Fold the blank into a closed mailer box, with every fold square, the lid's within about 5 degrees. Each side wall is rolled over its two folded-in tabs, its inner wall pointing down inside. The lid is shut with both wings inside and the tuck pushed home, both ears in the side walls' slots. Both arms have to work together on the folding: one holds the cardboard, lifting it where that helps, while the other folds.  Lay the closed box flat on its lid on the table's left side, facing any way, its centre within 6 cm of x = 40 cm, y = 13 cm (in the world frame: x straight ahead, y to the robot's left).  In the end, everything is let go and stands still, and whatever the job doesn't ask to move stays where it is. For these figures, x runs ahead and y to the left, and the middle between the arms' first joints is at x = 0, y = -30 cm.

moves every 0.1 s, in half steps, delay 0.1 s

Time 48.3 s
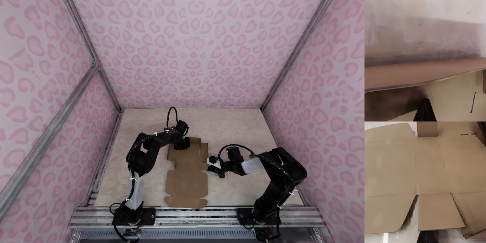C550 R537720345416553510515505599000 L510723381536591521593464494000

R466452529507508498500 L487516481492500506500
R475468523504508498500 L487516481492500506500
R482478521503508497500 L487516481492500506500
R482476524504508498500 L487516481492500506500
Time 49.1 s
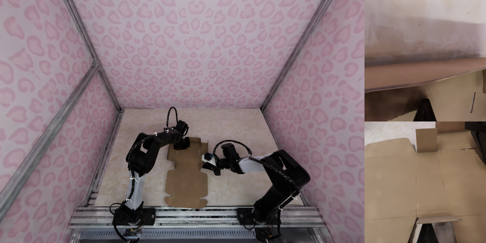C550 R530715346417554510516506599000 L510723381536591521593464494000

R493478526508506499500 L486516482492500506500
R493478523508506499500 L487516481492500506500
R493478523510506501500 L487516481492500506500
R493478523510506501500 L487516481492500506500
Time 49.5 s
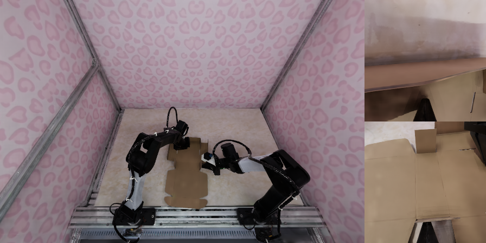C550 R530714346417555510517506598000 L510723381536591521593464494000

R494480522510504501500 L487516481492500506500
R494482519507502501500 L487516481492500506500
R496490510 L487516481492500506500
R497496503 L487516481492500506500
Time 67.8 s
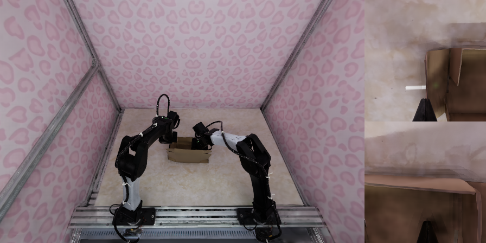C550 R522722381470593521595532493000 L484705380499598521600503495001

R503520484495500496500 L575478481496500480508
R503518484495500496500 L561480482494500479510
R505520486495500496500 L525466496496494486505
R505518486495500496500 L513438501499490483511
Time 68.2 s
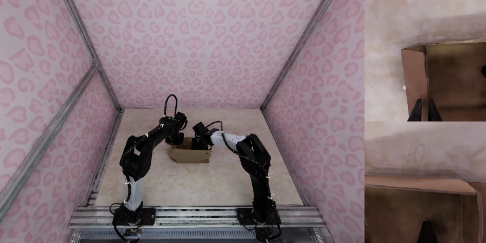C550 R522722381470593521595532493000 L494706377504598518599498489010

R505518486495498496500 L508410515506488478509
R503518484495498496500 L496412520510488482505
R503518484495498496500 L483424520512488486500
R505518486495500496500 L460440521512488492510
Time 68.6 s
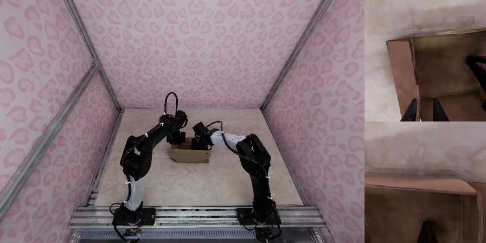C550 R522722381470593521595532493000 L497702375512599512599489489020

R505520486495500496500 L450442523515488495510
R503518484495500496500 L448444523517490496506
R505518486495498496500 L453448520518490497500
R505518486495498496500 L460450521518492497500
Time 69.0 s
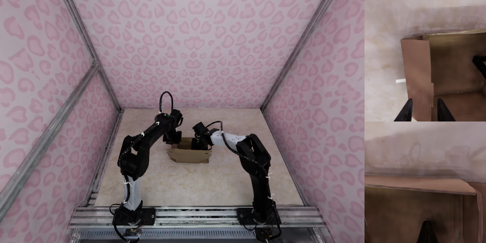C550 R522722381470593521595532493000 L491702376512599511599488491030

R505520486495498496500 L466450521518492497500
R503518484495500496500 L468448525520492496500
R503518484495500496500 L468448525520492496500
R505518486495500496500 L468448525521492497500
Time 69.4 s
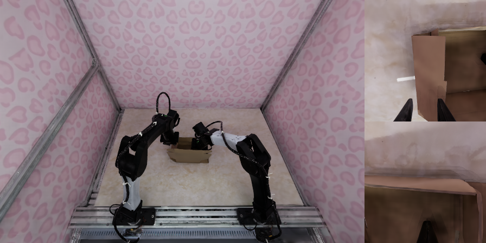C550 R522722381470593521595532493000 L488703375512599509599488491030

R505518486495498496500 L472448526521492497500
R505518486495498496500 L478446526521492497500
R503518484495498496500 L482446524521490497500
R503518484495500496500 L485446524520490499500
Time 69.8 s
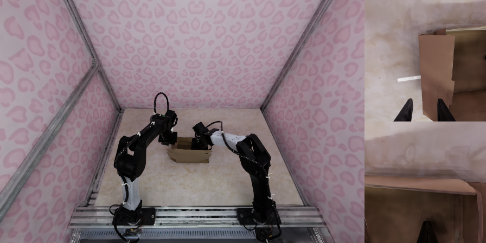C550 R522722381470593521595532493000 L486703375513599510599488491030

R505520486495500496500 L485446524518490497500
R505518486495500496500 L485446524518490497500
R505518486495498496500 L485448524518490497500
R503518484495498496500 L490460520514492499500
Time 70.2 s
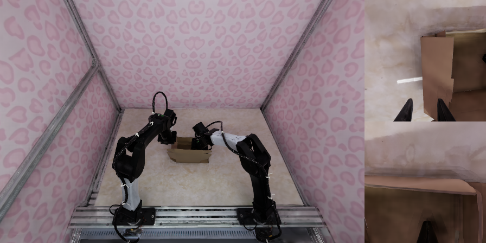C550 R522722381470593521595532493000 L485699376514598514599487492030

R505518486495498496500 L495478514510496501500
R505518486495500496500 L499494510
R503518484495500496500 L499502504
R505518486495500496500
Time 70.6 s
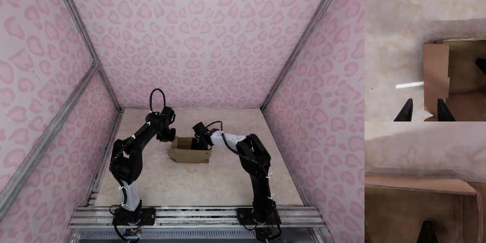C550 R522722381470593521595532493000 L484696378514597518599487493030

R505518486495498496500
R503518484495498496500
R503518484495498496500
R505518486495500496500 L489528501498500496500
R505518486495500496500 L473554500499500492500
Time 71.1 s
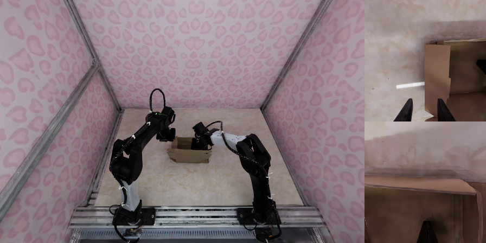C550 R522722381470593521595532493000 L484696379514597519599487493030

R505520486495500496500 L469560499497500492500
R505520486495498496500 L468570494496502489500
R503518484495498496500 L480568501502504486500
R505518486495498496500 L490558499501506487500
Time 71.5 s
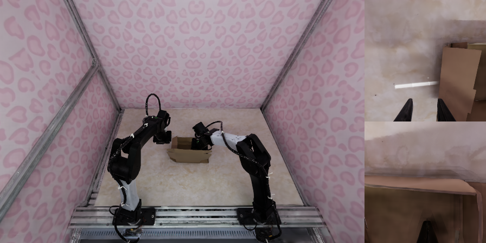C550 R522722381470593521595532493000 L478705379515597518599486497030

R505518486495500496500 L501562498501506490500
R503520484495500496500 L513568503502508491500
R505518486495500496500 L528564495498508493500
R505520486495498496500 L537552488494506495500
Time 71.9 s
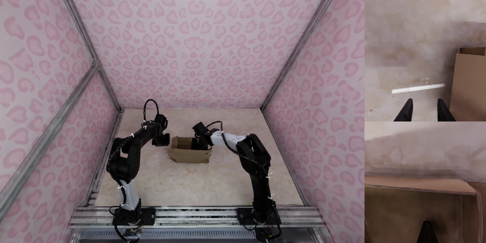C550 R522722381470593521595532493000 L476713380518596521598482497030

R505518486495498496500 L547528488495506496500
R505518486495498496500 L553512485495504496500
R505518486495500496500 L551510484494502498500
R505518486495500496500 L549510490493500499500
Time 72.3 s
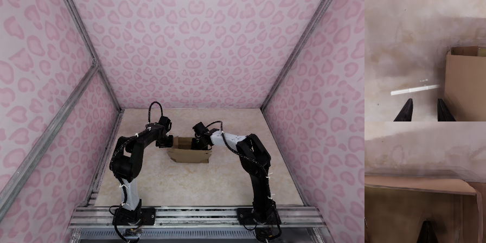C550 R522722381470593521594532493000 L483714379520596521598481494030

R503518484495500496500 L535512491493500499500
R505518486495498496500 L519518490492500501500
R505518486495498496500 L498496487492498501511
R505518486495498496500 L489470488490500502511
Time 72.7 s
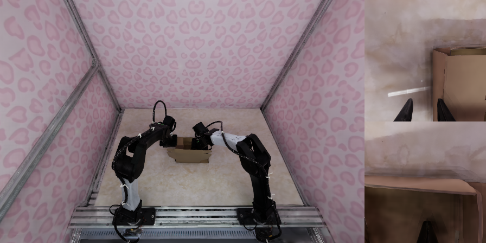C550 R522722381470593521594532493000 L488712379521595522598480494035

R503520484495500496500 L502472489492500501515
R503518484495500496500 L516480488493502499510
R505518486495498496500 L520496483493500499505
R505518486495498496500 L521504482492500501500
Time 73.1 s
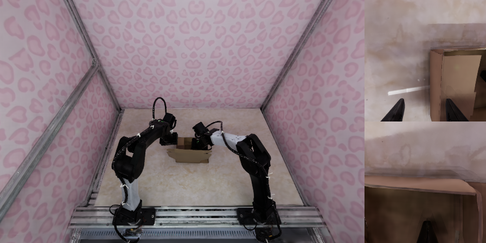C550 R522722381470593521594532493000 L488708380520596521598480495050

R505518486495498496500 L524504484494502500500
R503518484495498496500 L523506489
R505518486495500496500 L521510489494500500500
R505520486495500496500 L518510489493500502500
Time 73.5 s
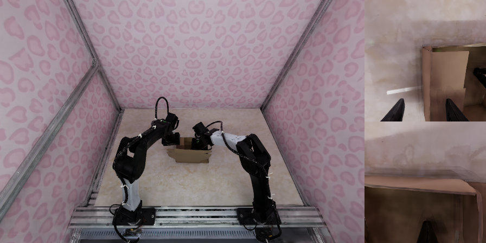C550 R522722381470593521594532493000 L492707379521595521598480494050

R505520486495498496500 L514512491493500502500
R505520486495498496500 L506516490493500502500
R505518486495498496500 L501522490492500503500
R505518486495498496500 L499522489492500503500
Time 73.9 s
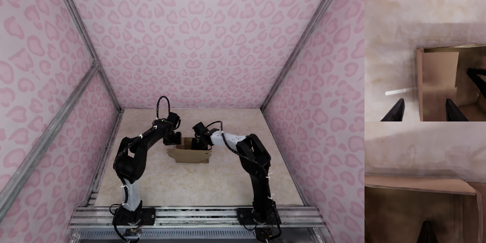C550 R522722381470593521594532493000 L494706379522595522598479494050

R505518486495500496500 L499522489492502503500
R503518484495498496500 L499524489492502503500
R503518484495498496500 L501520490493502505500
R505518486495498496500 L501514493
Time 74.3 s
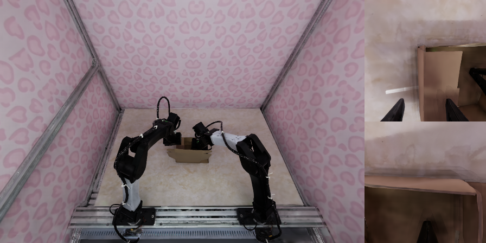C550 R522722381470593521594532493000 L493708378521596519598480495050

R505518486495498496500 L501506496
R503518484495498496500
R505518486495500496500
R505520486495498496500
R503518484495498496500
R505518486495498496500 L504512501
R505518486495498496500 L510526501
R505518486495500496500 L517530499501500498495
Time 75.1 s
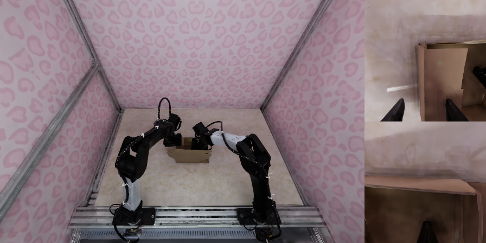C550 R522722381470593521594532493000 L494709378520596518598481495050

R505520486495500496500 L520532496498500499495
R505520486495498496500 L512536495498498499490
R505518486495498496500 L508542497498498499490
R503518484495498496500 L503536497498498499493
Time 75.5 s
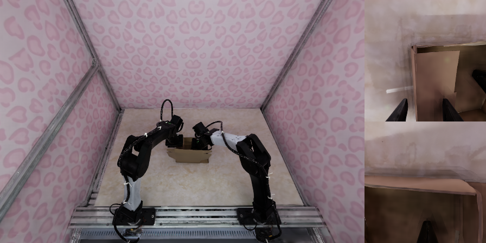C550 R522722381470593521594532493000 L496712378520596519598481493040

R503520484495498496500 L497536495498498499490
R505520486495500496500 L494532495500498500490
R505518486495498496500 L491532495500498500490
R505518486495498496500 L490530496497498500494
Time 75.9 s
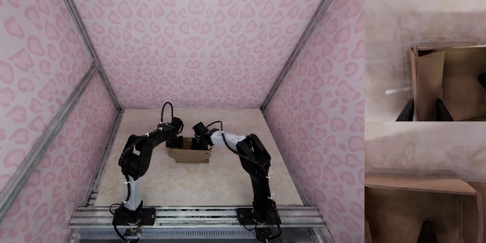C550 R522722381470593521594532493000 L496717378520596519598481494025

R505518486495498496500 L489530498
R505518486495500496500 L491528495
R503518484495498496500 L488520495499500510495
R505518486495498496500 L487512494499500523495
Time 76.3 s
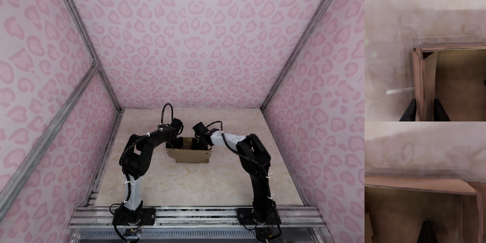C550 R522722381470593521594532493000 L496719378519596519598482494020

R503518484495498496500 L487510494500500524490
R505518486495498496500 L489506498500500524492
R505520486495498496500 L487504497501498520493
R505520486495500496500 L491504498500498516500
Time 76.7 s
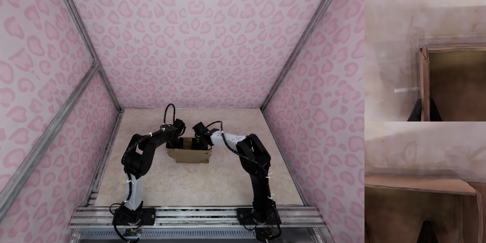C550 R522722381470593521594532493000 L494720378509598520599492494008

R505520486495500496500 L495504496499498510500
R505520486495498496500 L497504497499500507500
R505518486495498496500 L497504497
R505518486495498496500 L498504499
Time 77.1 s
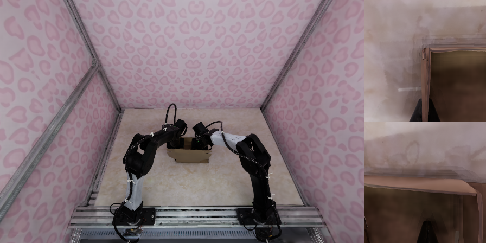C550 R522722381470593522594532493000 L494720378504598520600497495006

R505518486495500496500
R505518486495500496500
R505518486495500496500
R505518486495498496500
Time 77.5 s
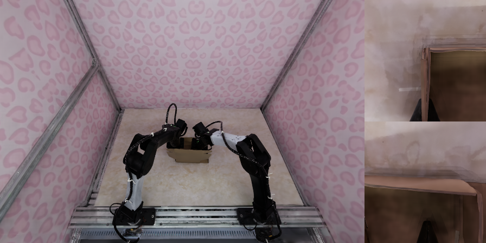C550 R522722381470593522594532493000 L494720378504598520600498494005

R505518486494498495500
R505518486495498496500
R505518486495500496500
R505518486494500495500
R506518484494500495500
R509484484495498496500
R512448481495498496500
R514414481494498495500
R516380482
R535364496502500494514
R557360505508500491506
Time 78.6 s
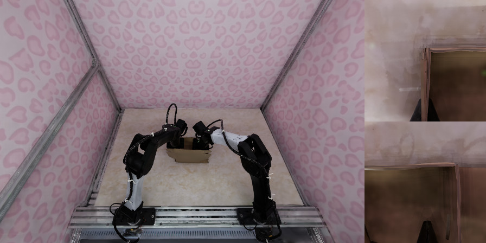C550 R524716378474595516596527491004 L494720378503598520600498494005

R579394501508498491515
R586428499506498490510
R581452496505498491509
R552464492504496495500
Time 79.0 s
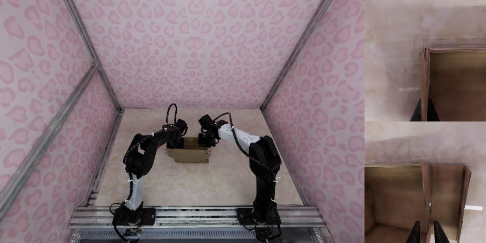C550 R536707378480596517597522490018 L494720378503598520600498494005

R541464493505496497517
R532460496507494501517
R534456498509496502509
R531454501509496502500
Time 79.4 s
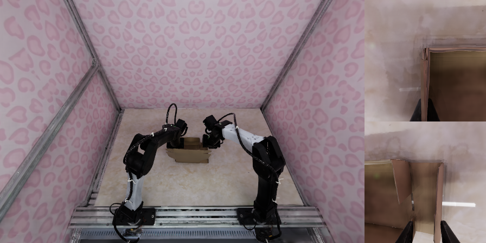C550 R541708377482597515598519491034 L494720378503598520600498494005

R529456504509498502500
R523456501509496502500
R523458499509496502500
R523458499509498502500
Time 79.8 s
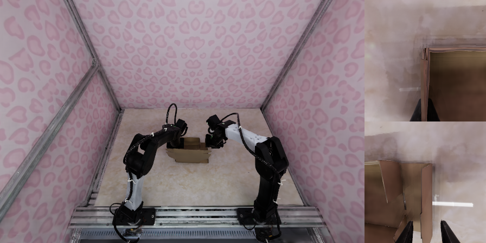C550 R544708377483597515598519491034 L494720378503598520600498494005

R520458502509498502500
R513458503509498502500
R509458502509498502500
R506458502509498502500
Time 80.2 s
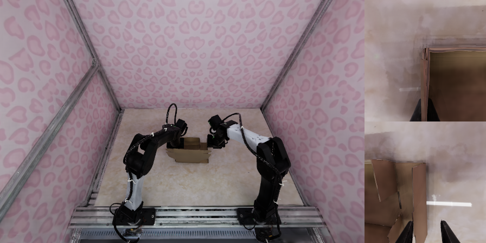C550 R546708376483597515598518491034 L494720378503598520600498494005

R506458502509498502500
R506458502509498502500
R506458502507498504500
R506464502507498504500
R503476503
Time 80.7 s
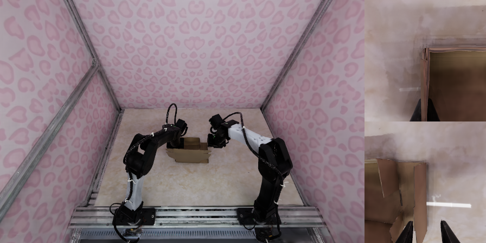C550 R547704376482597518598519492034 L494720378503598520600498494005

R499490502
hold
R496500502
R496500502
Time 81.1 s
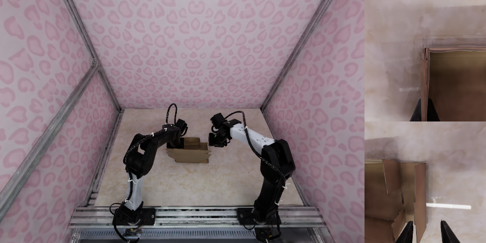C550 R548703376482597518598519493034 L494720378503598520600498494005

R496500505
R497500503
R497500503
R497500503
R497500503
R497500503
R497500503
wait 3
R480516504499500486500
R465528507498498475500
R466532505498498475500
R485548492494500479495
